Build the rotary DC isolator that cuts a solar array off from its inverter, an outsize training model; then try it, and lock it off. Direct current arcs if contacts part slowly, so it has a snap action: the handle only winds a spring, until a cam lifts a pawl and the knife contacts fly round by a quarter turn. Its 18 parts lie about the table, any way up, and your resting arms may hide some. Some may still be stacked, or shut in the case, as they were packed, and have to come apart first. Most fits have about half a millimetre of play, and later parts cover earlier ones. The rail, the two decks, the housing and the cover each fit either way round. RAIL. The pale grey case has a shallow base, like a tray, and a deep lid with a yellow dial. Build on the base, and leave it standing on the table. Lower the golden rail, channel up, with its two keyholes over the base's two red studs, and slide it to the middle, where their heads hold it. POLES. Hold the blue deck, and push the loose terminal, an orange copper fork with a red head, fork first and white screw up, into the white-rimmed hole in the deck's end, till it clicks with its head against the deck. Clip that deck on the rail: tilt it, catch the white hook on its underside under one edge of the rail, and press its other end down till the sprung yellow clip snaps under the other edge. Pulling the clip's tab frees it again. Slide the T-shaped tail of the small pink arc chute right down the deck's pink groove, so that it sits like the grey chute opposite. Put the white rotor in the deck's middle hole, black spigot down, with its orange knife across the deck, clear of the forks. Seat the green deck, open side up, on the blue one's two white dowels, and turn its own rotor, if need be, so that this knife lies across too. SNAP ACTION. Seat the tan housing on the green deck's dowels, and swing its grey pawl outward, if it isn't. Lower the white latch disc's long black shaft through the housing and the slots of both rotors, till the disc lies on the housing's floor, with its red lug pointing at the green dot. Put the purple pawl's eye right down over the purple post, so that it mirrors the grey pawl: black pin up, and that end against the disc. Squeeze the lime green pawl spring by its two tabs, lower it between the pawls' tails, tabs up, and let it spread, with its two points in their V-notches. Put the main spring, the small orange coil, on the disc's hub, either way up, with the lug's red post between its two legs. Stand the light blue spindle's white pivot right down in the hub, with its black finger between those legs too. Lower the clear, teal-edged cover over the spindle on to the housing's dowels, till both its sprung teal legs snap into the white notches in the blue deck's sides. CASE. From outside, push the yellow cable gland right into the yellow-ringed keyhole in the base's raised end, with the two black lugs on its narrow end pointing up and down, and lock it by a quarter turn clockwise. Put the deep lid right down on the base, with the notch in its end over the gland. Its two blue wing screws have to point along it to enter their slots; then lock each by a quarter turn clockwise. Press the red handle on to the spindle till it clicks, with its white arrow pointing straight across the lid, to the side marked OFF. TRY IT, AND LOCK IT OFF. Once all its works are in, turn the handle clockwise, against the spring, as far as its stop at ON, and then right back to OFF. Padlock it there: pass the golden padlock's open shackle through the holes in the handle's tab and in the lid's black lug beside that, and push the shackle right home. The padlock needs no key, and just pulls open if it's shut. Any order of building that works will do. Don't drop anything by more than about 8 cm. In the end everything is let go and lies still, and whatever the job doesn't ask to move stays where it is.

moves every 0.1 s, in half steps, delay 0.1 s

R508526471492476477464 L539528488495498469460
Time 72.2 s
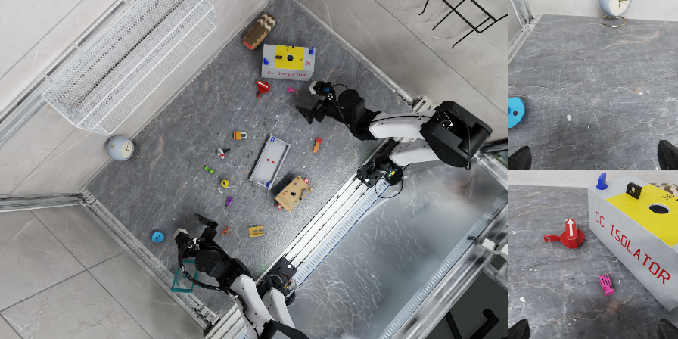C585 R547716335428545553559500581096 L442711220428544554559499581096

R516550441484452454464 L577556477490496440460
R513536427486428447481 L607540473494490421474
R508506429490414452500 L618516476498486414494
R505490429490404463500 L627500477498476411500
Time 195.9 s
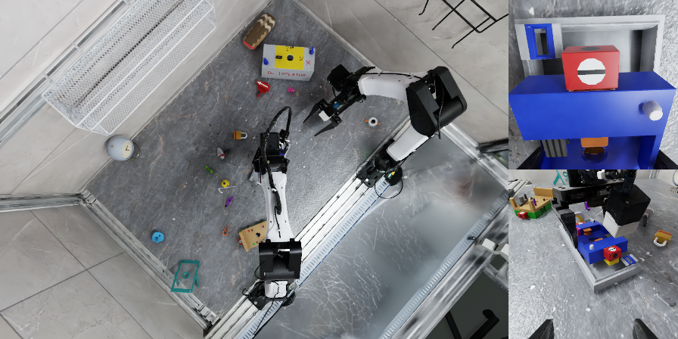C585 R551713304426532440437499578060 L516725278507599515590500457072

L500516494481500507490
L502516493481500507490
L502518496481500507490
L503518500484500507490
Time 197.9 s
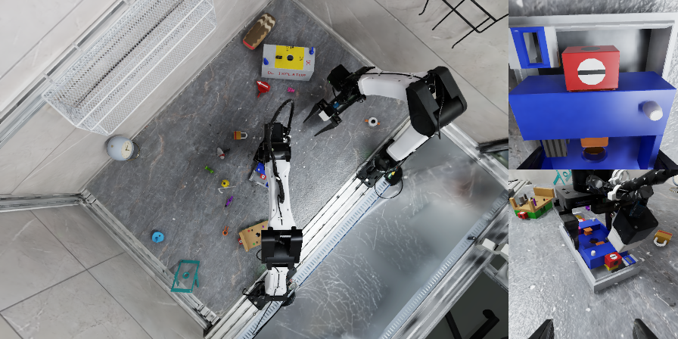C585 R551713304426532440437499578060 L516725278500600503590501457077

L509520495494502497500
L509520495
L509520495
L509520495
L509520495494500497500
L509520495494500497500
L509508486492500497500
L509496478487500498500
L509470478487500498500
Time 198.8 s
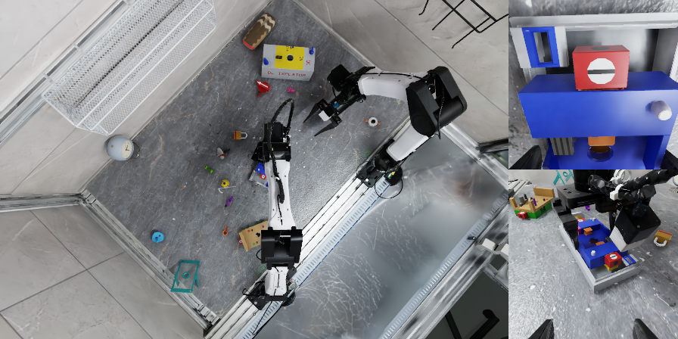C585 R551713304426532440437499578060 L516725279500600503590502457081

L509446480489500497500
L506426492496500498500
L503408506506498500500
R504514510512490481495 L501414510517496506500
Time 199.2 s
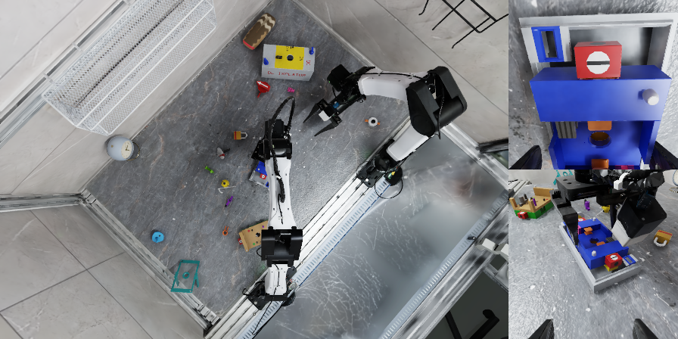C585 R551713304426532440437499578060 L515721279498600501590502456081

R509528519525478460495 L498426510525492512500
R499528545542470446495 L512430472532486519500
R494532561554464438495 L523416451545482527500
R493536565558464434495 L530396444563476529500
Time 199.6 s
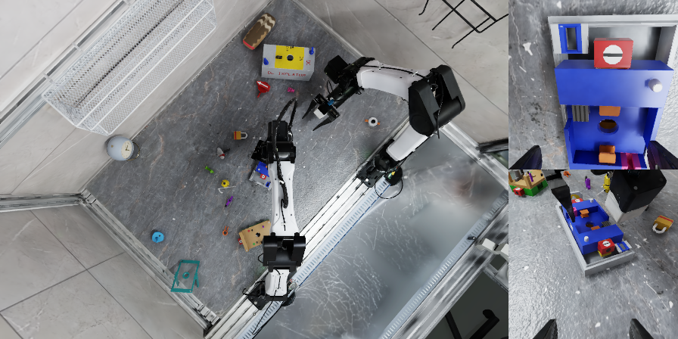C585 R549713310436550441431496572054 L515719277489599506590512459081

R498540571561466431495 L528386460581470528500
R501540576567470431495 L525394457597460521500
R501538582570472431495 L523406448606454513500
R498532588574476436495 L529426431612454502500
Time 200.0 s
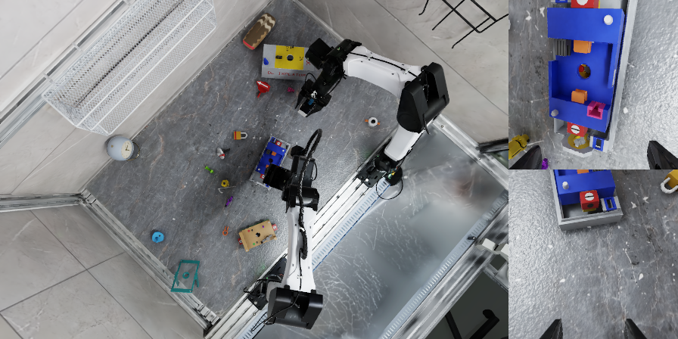C585 R544715322462581455418494557046 L521710262472590532589537473081

R495530593577478438500 L532438426618454490500
R493526595581482443500 L531450434617456478480
R490522597582484447500 L528454448613458468480
R488518589575488454500 L525464457606462458489
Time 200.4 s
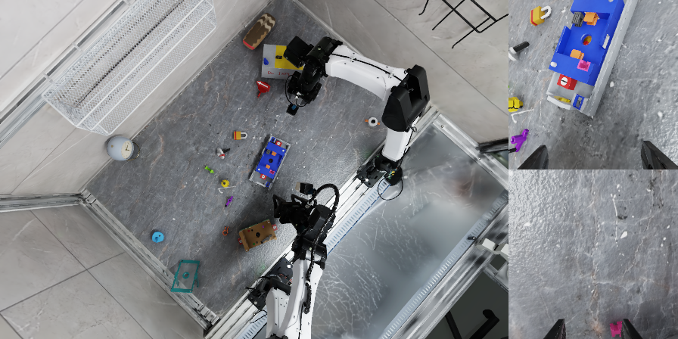C585 R539717333489598486410496544043 L527710243464568564589545504066

R484516582569490462500 L525472451600466449500
R485514566553494472500 L521482450588474447500
R487510553542496480500 L520484454576480447500
R489506541530498488500 L514480471558484453500
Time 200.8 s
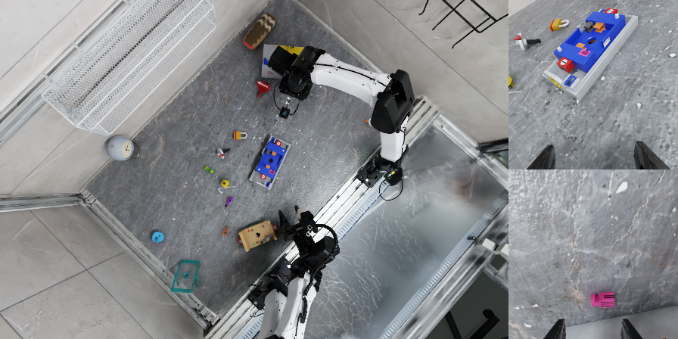C585 R537719341505599513407500536043 L531715232466545582593526525061

R491502531521500494500 L512480481545488460500
R491502525516500496500 L507478493532490470500
R491504520513500496500 L504482499522492479500
R490504518511500497500 L501480501515494486500
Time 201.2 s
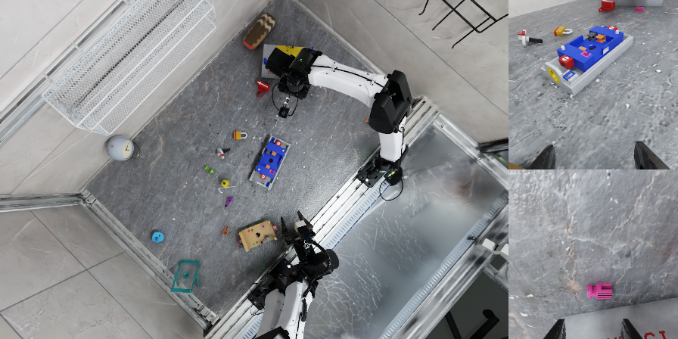C585 R537719343508598519407501536043 L533715228468534588595508531061

R488504517511500497500 L503482503512496489500
R490504512510500499500 L501486501507498490500
R491502508506500500500 L501488501506498492500
R496500504 L501490501504500493500
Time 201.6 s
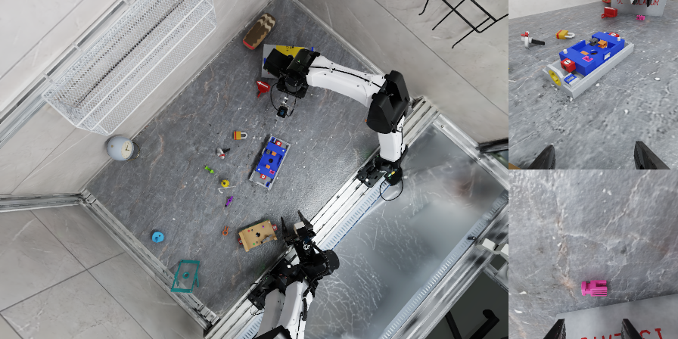C585 R536720345509597523407500536043 L533714228467532589594504533061

L500492500
hold
hold
hold
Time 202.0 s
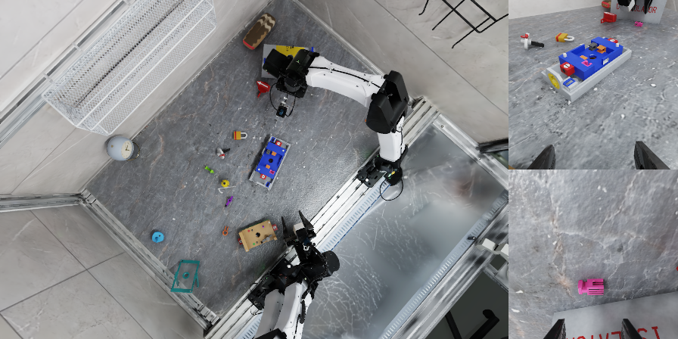C585 R536720345509597524407500536043 L533713229468531590594500533061

L499504499
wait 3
R503520506500502500500
R504534513
R504538513
R511544509
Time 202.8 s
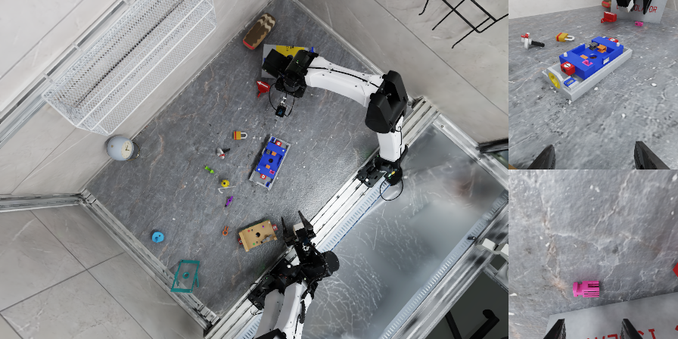C585 R535721346508597524407499536043 L533713228468531590594500533061

R515542507
R517538506
R513530505
R514528503
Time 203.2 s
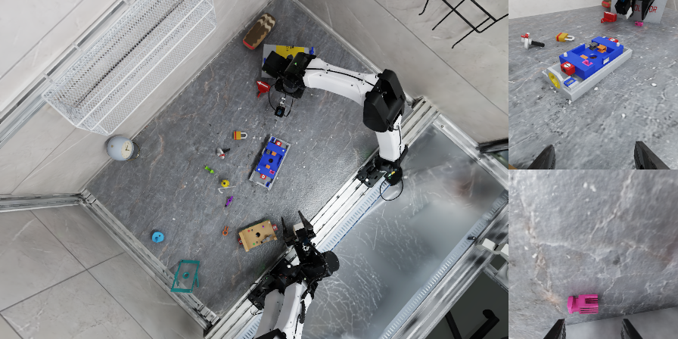C585 R535726347508597525407498537043 L533713228468531590594500533061

R516528502
R518530502
R520532501496500496500
R518530499496500496500
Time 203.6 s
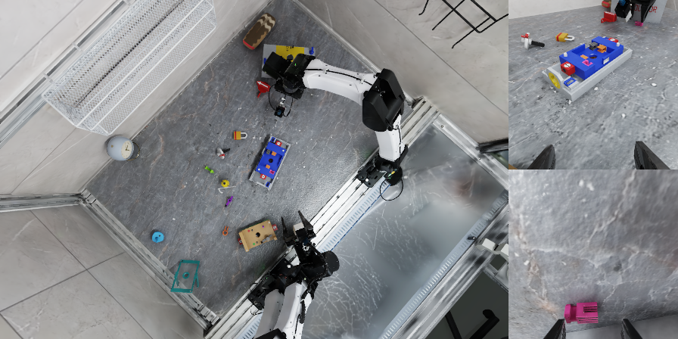C585 R535728348508597525407498537043 L533713228468531590594500533061

R517524498496500496500
R514520498
R514516498
R516514496
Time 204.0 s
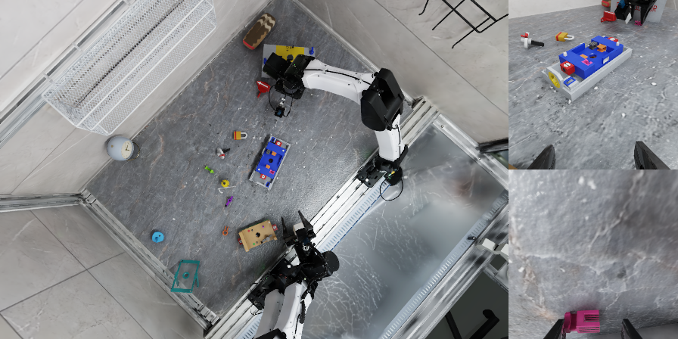C585 R535730348508597525407498538043 L533713228468531590594500533061

R516514496
R516512496
R514510498
R507506499
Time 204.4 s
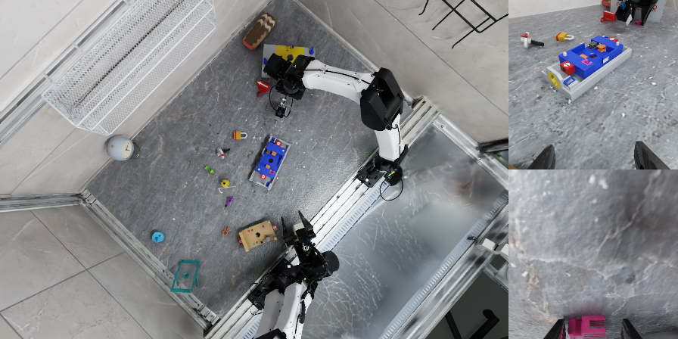C585 R537731348509597524407499538043 L533713228468531590594500533061

hold
hold
R500500497500498500495
R500500497500498500495
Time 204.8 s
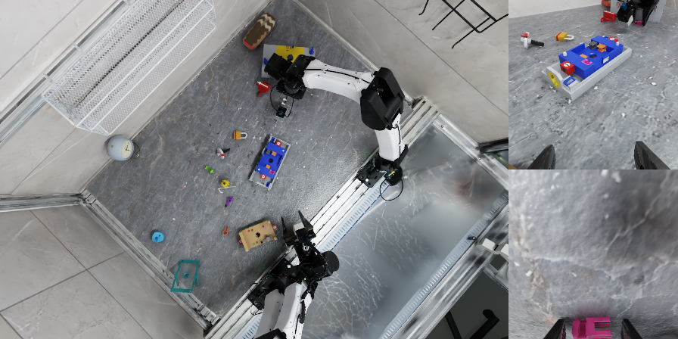C585 R537731348510597524407500537042 L533713228468531590594500533061

R499500499500500500490
R497496500500500500490
R499496499500500500490
R499496499500500500490
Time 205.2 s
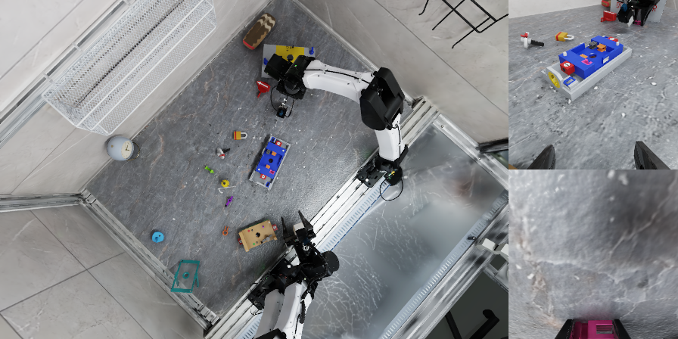C585 R538732348510597524407500537028 L533713228468531590594500533061

R497496500500500500490
R497496500500500500490
R497496500501500501495
R499496501501500501495
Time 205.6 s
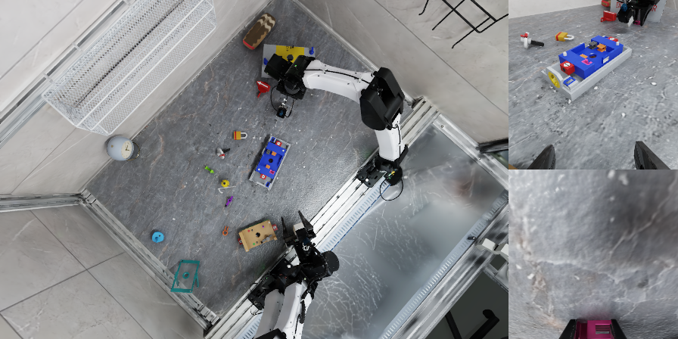C585 R538732348510597523407500537025 L533713228468531590594501533061

R499496501501500501495
R499496501501500501505
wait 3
R503480497500504500500
R503462494497506500500
R500456489497516503500
R496454484497528508500
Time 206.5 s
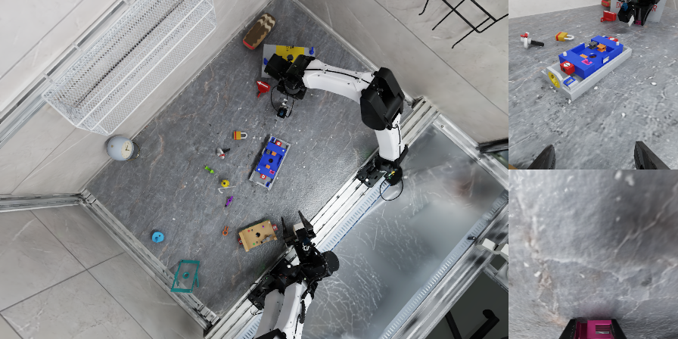C585 R538731348511597523408502538025 L533713228468531590594501533061

R498466472493554513500
R501472460491576517500
R499474449490602518500
R497478439488620519500
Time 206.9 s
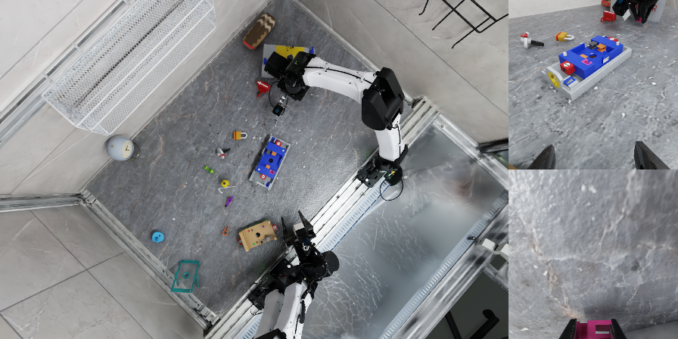C585 R539729345513598517420500560025 L533713228468531590594501533061

R496478432487634515500
R495478431487642512500
R495478431487646507500
R496480429487648501500
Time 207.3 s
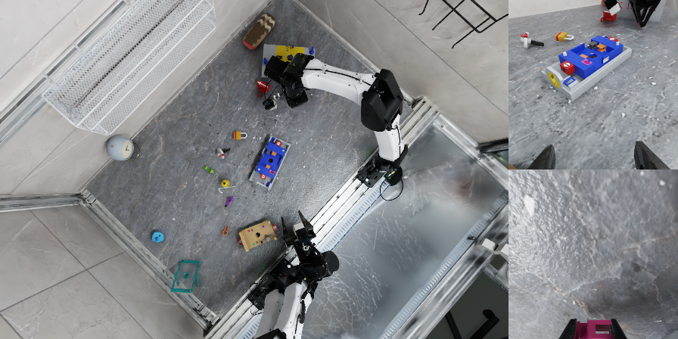C585 R540728336514599504468501595025 L533713228468531590594501533061

R498484431489646494500
R498486433490644490500
R496486440490630487500
R496490446492618486500
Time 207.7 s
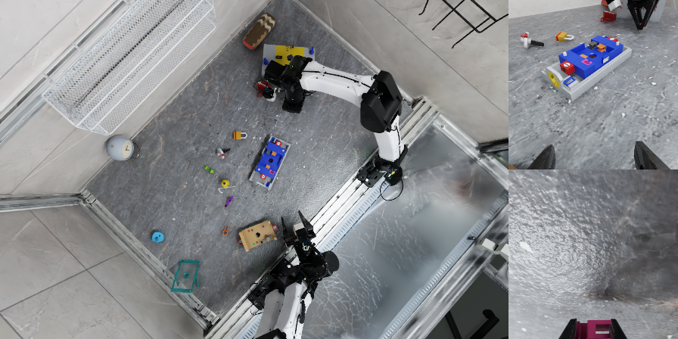C585 R540727327515598491534503594025 L533713228468531590594501533061

R494494456493594487500
R491500464495576489500
R492512471495552491500
R494522479494536494500
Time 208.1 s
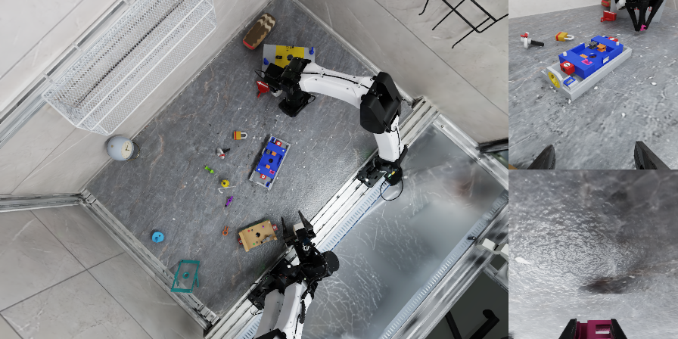C585 R539727323515597483571501570025 L533713228468531590594501533061

R499530482494522494500
R503540483494512494500
R506538483493508493500
R503530486493504496500
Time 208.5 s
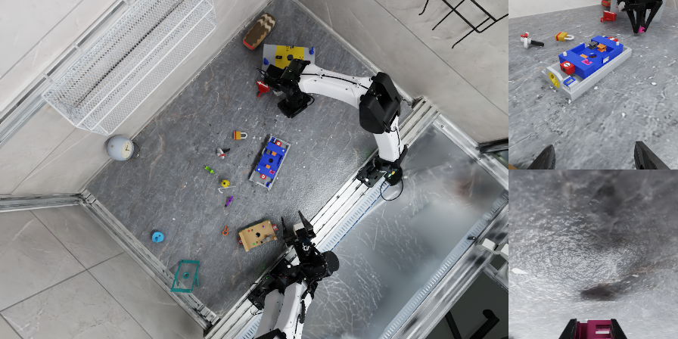C585 R539729322515597482578500562025 L533713228468531590594501533061

R500520486494504497500
R500516486494504497500
R503516486494502497500
R503514486494502497500
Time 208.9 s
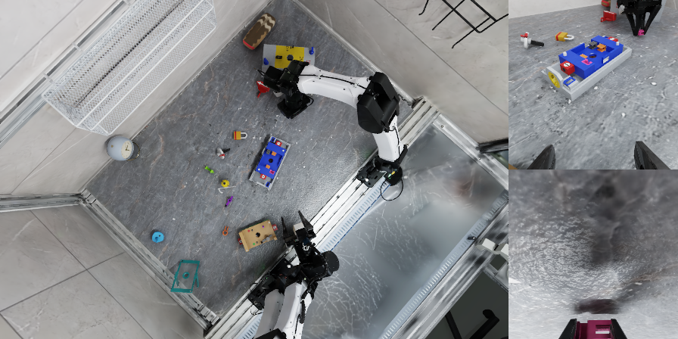C585 R539730321515597481579500561025 L533713228468531590594501533061

R502514487494502497500
R500510492
R502506496
hold
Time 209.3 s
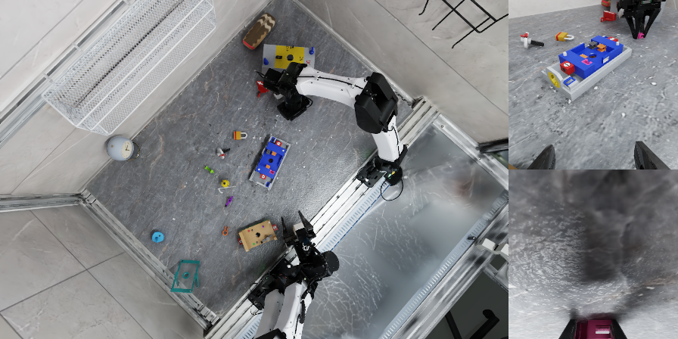C585 R539732320516597479579500561025 L533713228468531590594501533061

hold
R501500499500500500514
R500500500500500500509
R501500501500500500505
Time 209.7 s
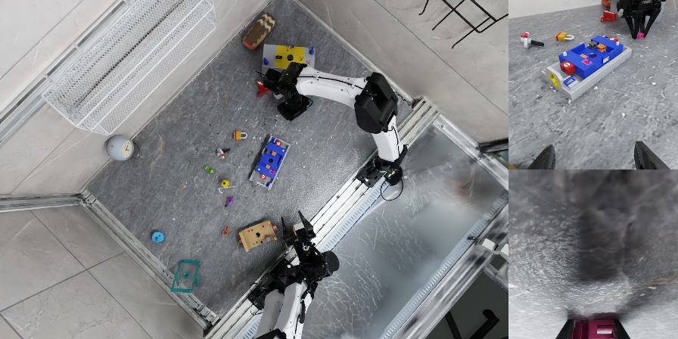C585 R539732320515596479580501561033 L533713228468531590594501533061

R504502504
R503502503
R503500503
hold
R507488502500498497500
R510474502499498496500
R504460507500492500500
